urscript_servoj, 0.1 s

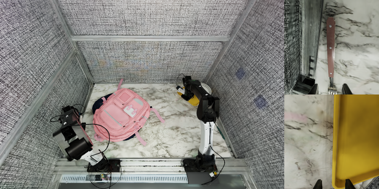R joints 1 135 116 -60 16 -39, 504 -337 64, 20 -27 -94, 59 -73 34, 29. L joints 40 90 56 -49 -13 30, 195 514 66, -6 25 -97, 17 -95 -25, 30. Camera -127 65 886, 64 0 -77, 0 -100 0
servoj([0.0244, 2.3479, 2.0298, -1.0555, 0.2745, -0.6892]) # right
rq_move(175) # right
servoj([0.6956, 1.5710, 0.9739, -0.8583, -0.2307, 0.5181]) # left
rq_move(172) # left

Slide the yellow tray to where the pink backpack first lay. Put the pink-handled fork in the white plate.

servoj([0.0245, 2.3578, 2.0321, -1.0570, 0.2839, -0.6909]) # right
rq_move(177) # right
rq_move(171) # left
